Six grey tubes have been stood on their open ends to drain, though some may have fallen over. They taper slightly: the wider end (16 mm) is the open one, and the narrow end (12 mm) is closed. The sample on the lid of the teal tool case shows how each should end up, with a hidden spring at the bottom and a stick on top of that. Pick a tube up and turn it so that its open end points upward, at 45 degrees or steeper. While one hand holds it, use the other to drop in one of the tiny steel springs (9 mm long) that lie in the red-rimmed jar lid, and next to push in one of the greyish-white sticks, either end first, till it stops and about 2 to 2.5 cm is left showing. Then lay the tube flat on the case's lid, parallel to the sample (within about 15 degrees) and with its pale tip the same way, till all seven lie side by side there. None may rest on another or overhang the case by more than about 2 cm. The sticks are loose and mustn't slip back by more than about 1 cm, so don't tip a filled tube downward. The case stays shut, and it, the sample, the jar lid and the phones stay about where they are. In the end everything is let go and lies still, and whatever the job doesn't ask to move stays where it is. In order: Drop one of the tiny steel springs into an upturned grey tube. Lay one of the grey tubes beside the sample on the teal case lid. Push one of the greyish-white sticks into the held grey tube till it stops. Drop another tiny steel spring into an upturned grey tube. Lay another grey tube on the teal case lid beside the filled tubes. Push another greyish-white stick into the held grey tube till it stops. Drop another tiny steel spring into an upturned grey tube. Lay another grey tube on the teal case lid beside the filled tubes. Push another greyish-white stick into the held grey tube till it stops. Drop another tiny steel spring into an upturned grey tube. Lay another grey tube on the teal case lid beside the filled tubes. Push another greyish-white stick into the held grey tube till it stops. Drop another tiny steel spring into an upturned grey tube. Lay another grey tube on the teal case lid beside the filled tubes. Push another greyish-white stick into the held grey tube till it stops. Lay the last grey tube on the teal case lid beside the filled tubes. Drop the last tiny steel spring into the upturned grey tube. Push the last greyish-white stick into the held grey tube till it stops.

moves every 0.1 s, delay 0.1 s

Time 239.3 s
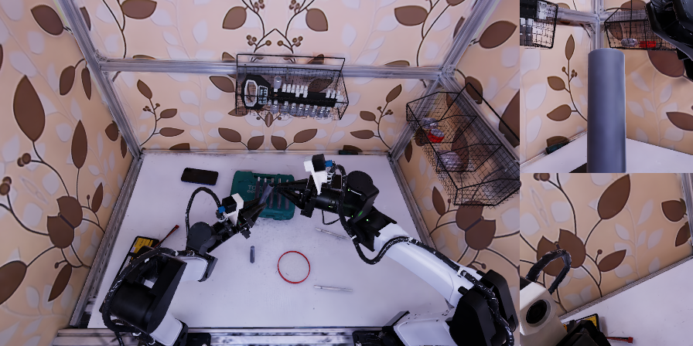C551 R514642355404500528527533591003 L505661358581472552555500416013

R500504501
R500504500
R500504500
R500504500
R500503501
R500502500
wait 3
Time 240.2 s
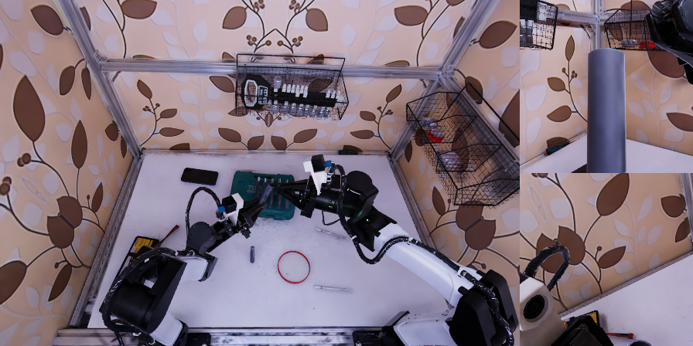C551 R514643355404501528527534590003 L505661358581472552555500416013

hold
R498496503
R497491505
R494492510
R491499514
R490510516
R491514514497500499498
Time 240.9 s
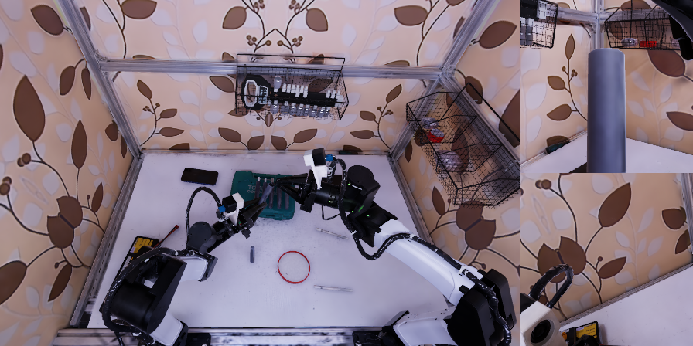C551 R513638357404499528527532591003 L505661358581473552555500416013

R493512511
R495508508
R495507508
R495508508
R495510509
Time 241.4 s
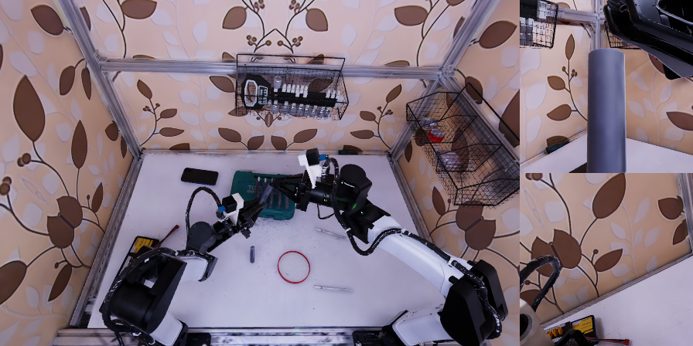C551 R512642360404502528527534590003 L505661358581473552555500416013

R496509507
R496508506
R497506504
R498506504
R498507504
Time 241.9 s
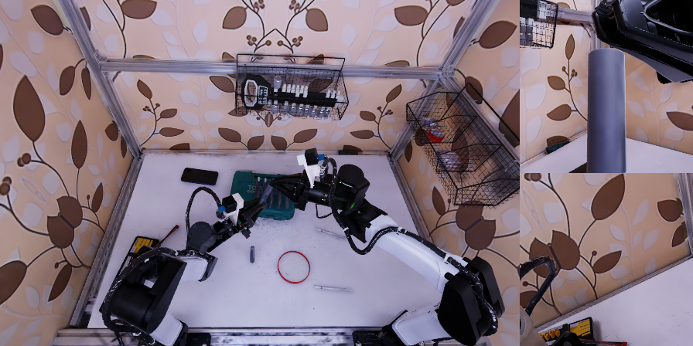C551 R511643361404501528527533590003 L505661358581473552555500416013

R497507504
R498507504
R499506502
R500503501
hold
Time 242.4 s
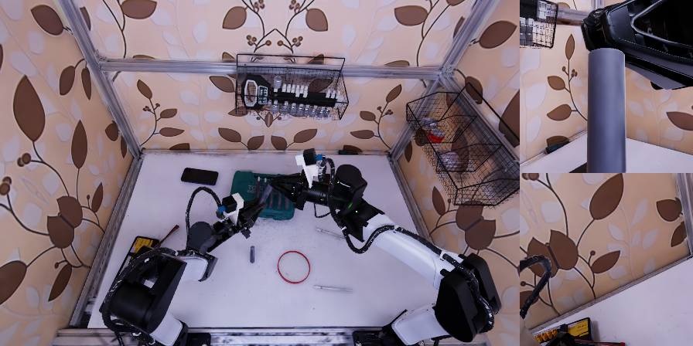C551 R510644362404500528527533590003 L505661358581473552555500416013

R500503500
R500503500
R500504500
R500504500
R500503500
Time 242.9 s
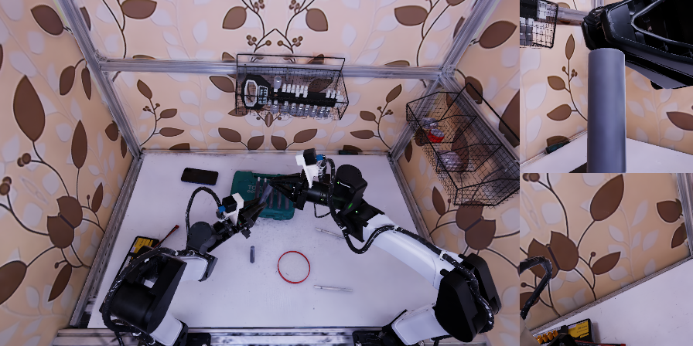C551 R510644362404500528527533590003 L505661358581473552555500416013

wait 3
R501498499
R501496498
R501496498
R501496498
R501496498
R501496498
R501496498
R501495498
R501495498
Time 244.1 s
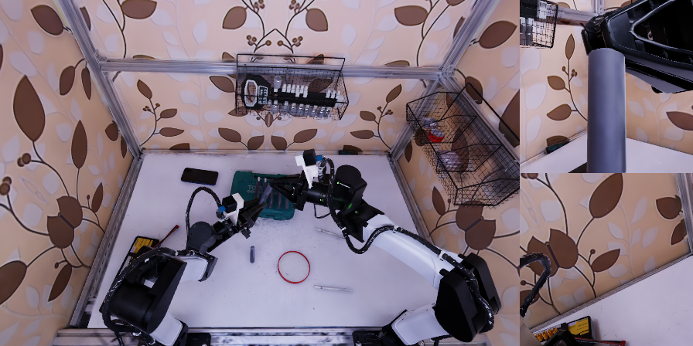C551 R510645362404501528527534590003 L505661358581473552554500416013

R501495498
R500495499
R500495499
R500495500
R500495500
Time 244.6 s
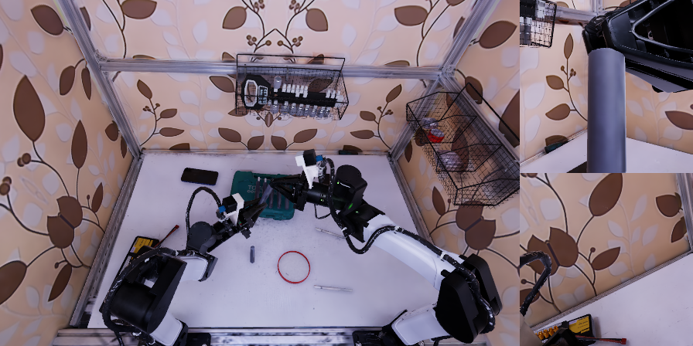C551 R511645361404502528527535590003 L505661358581473552554500416013

R500495500
R500495500
R500497500
R500498500
hold
hold
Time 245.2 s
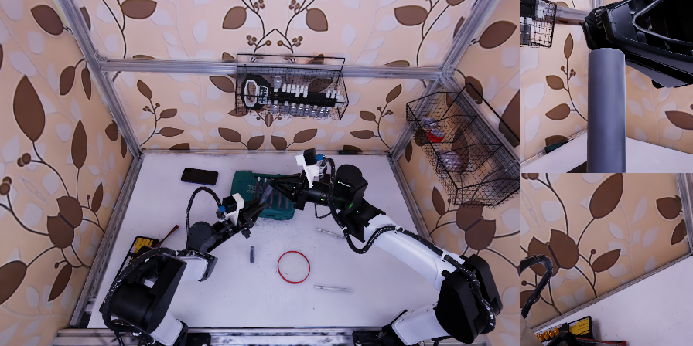C551 R511644361404501528527534590003 L505661358581473552554500416013

R500499500501500500514
R500499500501500500511
R500499500500500500508
hold
hold
hold
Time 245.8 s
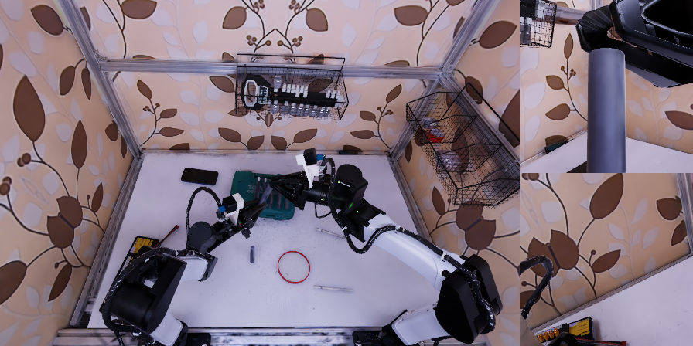C551 R511644361404501528527534590014 L505661358581473552554500416013

R507499498
R514497497
R518506490500499494500
R518520482499498488500
R512540475497495481500
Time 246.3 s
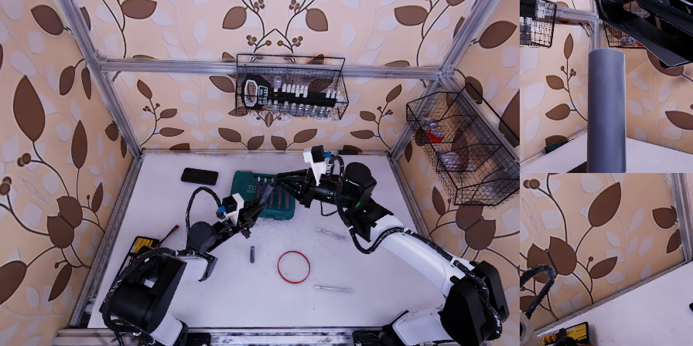C551 R515639361405500530528531591014 L505661358581473552554500416013

R509557473495494475500
R505558480494495477500
R506563478493495475500
R508563475494495474500
R507552477495496478500
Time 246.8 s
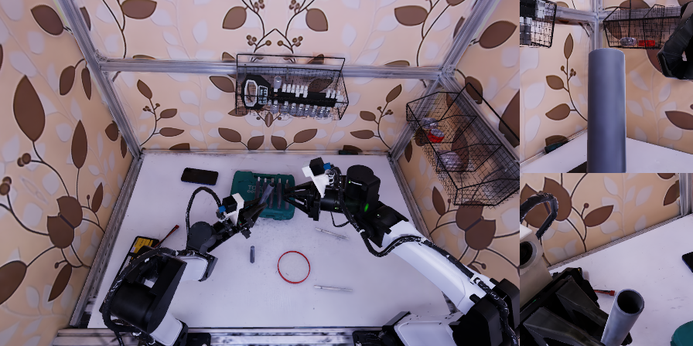C551 R519648354405518527531525592014 L505661358581473552554500416013

R510552475496495477505
R513554474496495475505
R511547479496496479500
R513547476496495477500
R516548474497494474500
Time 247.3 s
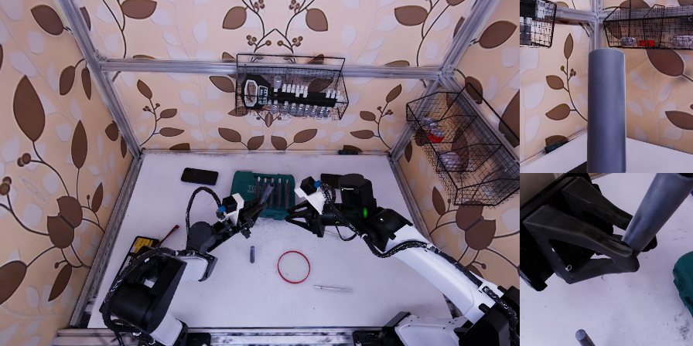C551 R522661346412541522531519593018 L505661358581473552554500416013

R513540478497494479500
R517538477497494478500
R520538476498493476500
R523541473498492472500
R526542470497491470500
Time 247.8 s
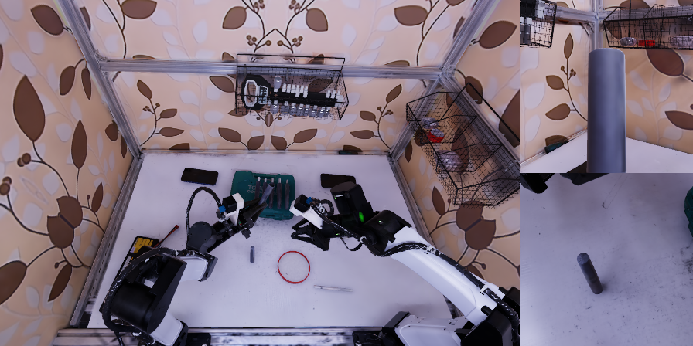C551 R528674338425564516530512595018 L505661358581473552554500416013

R530543471497491469505
R533543471496490469505
R534543472495490468500
R535542472495490468500
R536541473494490468500
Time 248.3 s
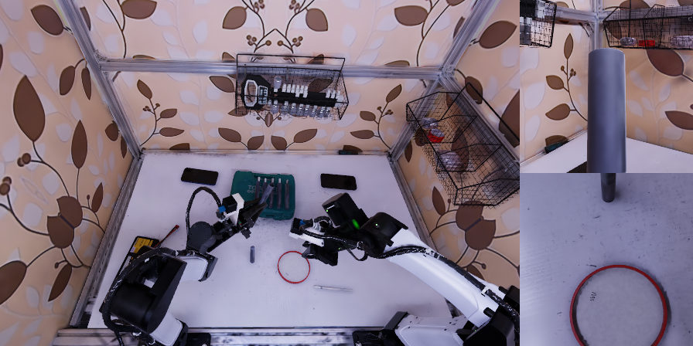C551 R536684330446583510523503597023 L505661358581473552554500416013

R537540474494490468500
R531533479494493475500
R530530480494493476500
R529528480493494478500
R528529479493493478500
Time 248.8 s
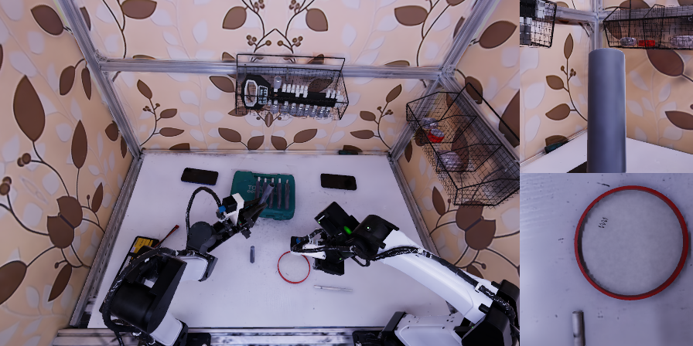C551 R545692325471596507514497599023 L505661358581473552554500416013

R526528480492494480500
R525526481492495481500
R523525482492496483500
R522523482492496484500
R522522482492496484500
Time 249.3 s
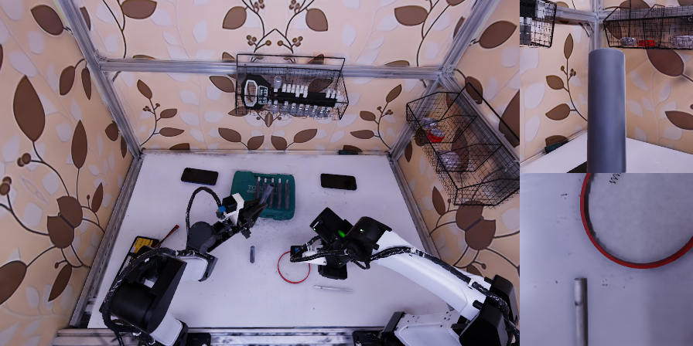C551 R550696323484599506510495599023 L505661358581473552554500416013

R522522482492495484500
R522522481492495484500
R520520482492496486500
R518518484492497488500
R516516485492498490500
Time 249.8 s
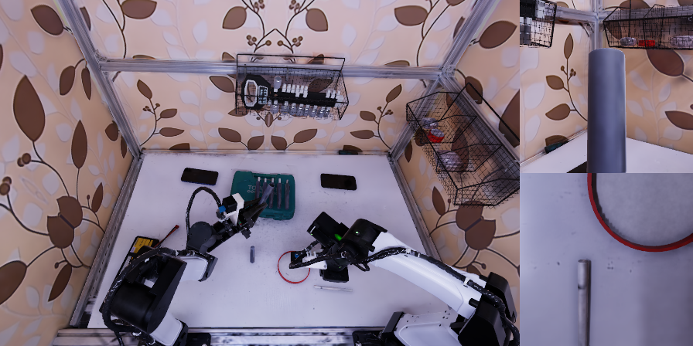C551 R552698321492600506506495600023 L505661358581473552554500416013

R515516485492498490500
R514516485492498491500
R514516485492498491500
R512513487493498492500
R508506492496498495500
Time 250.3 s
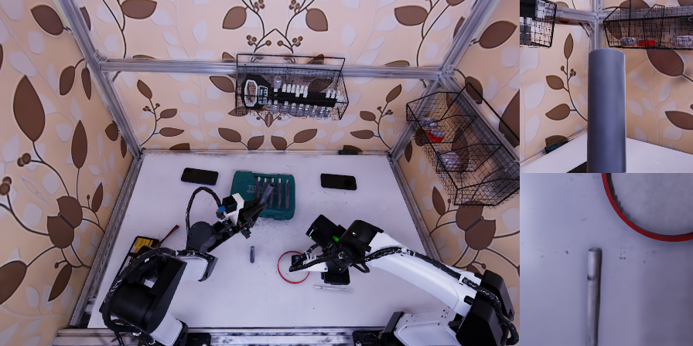C551 R555701319498600502505499600023 L505661358581473552554500416013

R504502496
R502500498
hold
hold
hold
